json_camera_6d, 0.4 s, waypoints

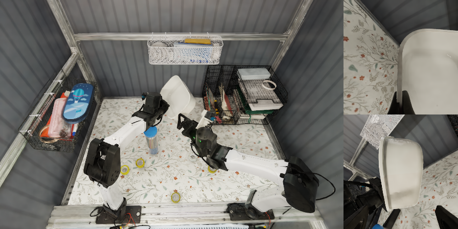R 73 23 779, -31 -66 68, 69 34 64, 90. L -37 -52 916, 32 -30 90, 57 -70 -44, 3. Camera 889, 0 -63 -77
{"right": {"position": [0.073, 0.023, 0.779], "rotation": [0.655, -0.668, -0.352, 0.690, 0.339, 0.639], "gripper": 0.090}, "left": {"position": [-0.037, -0.052, 0.916], "rotation": [-0.757, -0.652, 0.054, 0.568, -0.696, -0.438], "gripper": 0.003}}

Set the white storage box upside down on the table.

{"right": {"position": [0.064, -0.002, 0.800], "rotation": [0.647, -0.671, -0.362, 0.697, 0.329, 0.637], "gripper": 0.090}, "left": {"position": [-0.037, -0.052, 0.916], "rotation": [-0.757, -0.652, 0.054, 0.568, -0.696, -0.438], "gripper": 0.000}}
